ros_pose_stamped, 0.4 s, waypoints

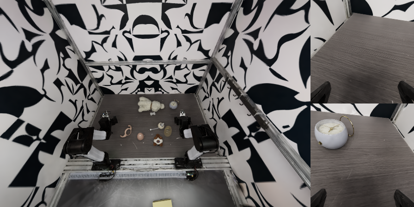R 370 -320 69, 86 -21 -47, -15 -97 17, 95. L 369 366 78, 86 30 -41, 32 -95 -1, 94. Camera -135 -57 893, 64 -1 -77, -2 -100 0
right_pose: {position: {x: 0.3696, y: -0.3197, z: 0.0691}, orientation: {x: 0.856, y: -0.023, z: 0.505, w: 0.112}}
right_gripper: {position: 0.0948}
left_pose: {position: {x: 0.3691, y: 0.3663, z: 0.0777}, orientation: {x: -0.830, y: -0.135, z: -0.534, w: 0.091}}
left_gripper: {position: 0.0944}

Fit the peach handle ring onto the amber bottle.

right_pose: {position: {x: 0.3569, y: -0.3136, z: 0.0791}, orientation: {x: 0.861, y: 0.041, z: 0.502, w: 0.067}}
left_pose: {position: {x: 0.3588, y: 0.3574, z: 0.0777}, orientation: {x: -0.848, y: -0.061, z: -0.517, w: 0.095}}
left_gripper: {position: 0.0349}
